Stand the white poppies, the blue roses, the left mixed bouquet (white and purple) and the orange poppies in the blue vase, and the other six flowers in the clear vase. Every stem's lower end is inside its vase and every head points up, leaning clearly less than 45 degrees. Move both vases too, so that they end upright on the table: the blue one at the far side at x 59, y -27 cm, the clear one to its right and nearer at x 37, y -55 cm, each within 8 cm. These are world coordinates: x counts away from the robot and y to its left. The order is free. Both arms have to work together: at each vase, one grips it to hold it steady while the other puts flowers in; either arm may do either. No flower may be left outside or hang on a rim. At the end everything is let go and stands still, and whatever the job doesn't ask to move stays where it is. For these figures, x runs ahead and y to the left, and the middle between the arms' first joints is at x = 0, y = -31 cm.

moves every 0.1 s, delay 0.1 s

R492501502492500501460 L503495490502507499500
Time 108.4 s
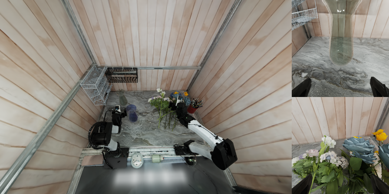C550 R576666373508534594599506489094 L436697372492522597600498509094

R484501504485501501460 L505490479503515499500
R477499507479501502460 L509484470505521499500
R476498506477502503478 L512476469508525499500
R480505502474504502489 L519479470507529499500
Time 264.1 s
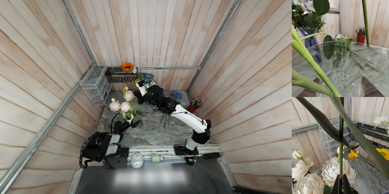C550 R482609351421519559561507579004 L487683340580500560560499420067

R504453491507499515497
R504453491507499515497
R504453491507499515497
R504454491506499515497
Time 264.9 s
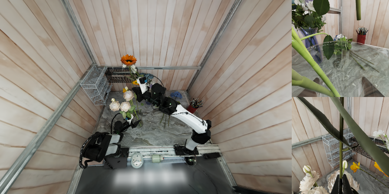C550 R481597350420504560560510580003 L487683340580500560560499420067

R502506499
R501510500498500497497
R500511501498500497497
R500511501498500497497
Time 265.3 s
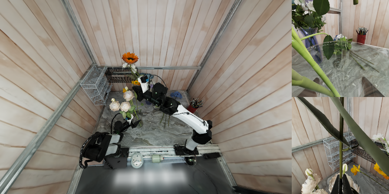C550 R482595349420501560560510580003 L487683340580500560560499420067

R499510501498500497497
R500508501499500497497
R500506501
R500504501
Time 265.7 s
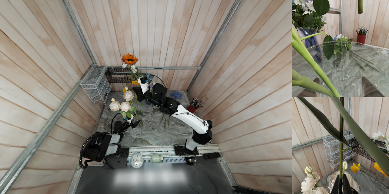C550 R482597349420503560560510580003 L487683340580500560560499420067

hold
hold
hold
hold
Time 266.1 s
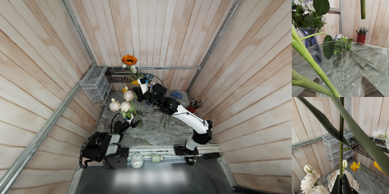C550 R482598349420505560560510580003 L487683340580500560560499420067

R501509499503503504497
R501518498505505508497
R501528497505505509497
R500523497506503510497
R501509498506502510497
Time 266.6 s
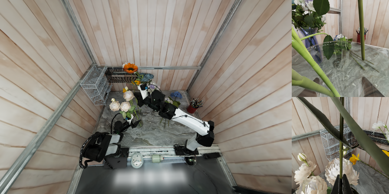C550 R482612348421506561562510578003 L487683340580500560560499420067

R503506498506502510497
R504509496505502510497
R504510496504501508497
R502516496503501507497
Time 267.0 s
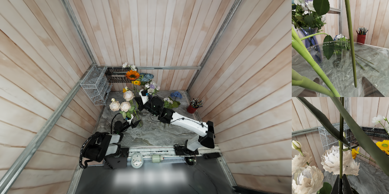C550 R483622348422503562562510578003 L487683340580500560560499420067

R501519496503501507497
R502516496503501507497
R501518496502500507497
R501518496502500508497
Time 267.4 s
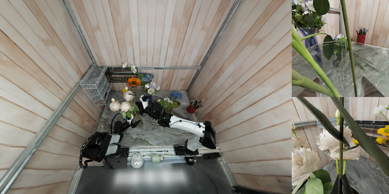C550 R484634347422504563563510577003 L487683340580500560560499420067

R501515496502500507497
R500519497501500507497
R498517498500500507497
R497520498500500507497
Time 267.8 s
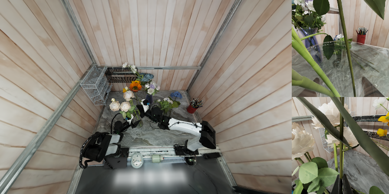C550 R485643346422503563562511577003 L487683340580500560560499420067

R496515499500500505497
R494516500499500504497
R493517501498500504497
R494519501498499503497
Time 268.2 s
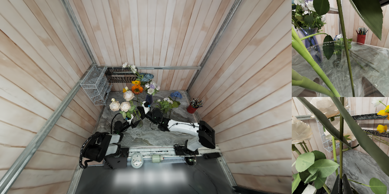C550 R486648345422500563562513577003 L487683340580500560560499420067

R494520501498499502498
R494518501
R494515502498500502498
R495515502
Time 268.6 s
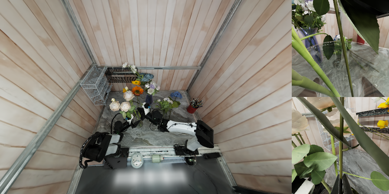C550 R486652345422501563562515577003 L487683340580500560560499420067

R495516502
R495516502498500501498
R495514502
R495511502
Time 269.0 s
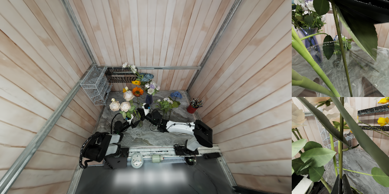C550 R486654346422501563562516577003 L487683340580500560560499420067

R496509502
R495509502
R495509502
R495510502
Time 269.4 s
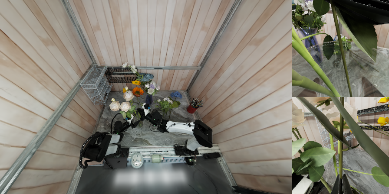C550 R486655346422501563562516577003 L487683340580500560560499420067

R496508501
R498504500
hold
hold
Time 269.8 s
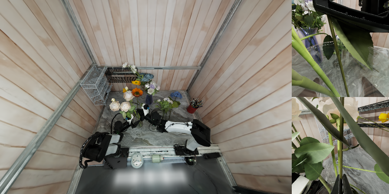C550 R485657346422501563562517577003 L487683340580500560560499420067

hold
hold
hold
hold
R500501500500499499520
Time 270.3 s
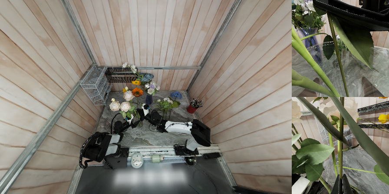C550 R485657346422501563562517577003 L487683340580500560560499420067

R500501500500499499520
R500501500500500499514
hold
hold
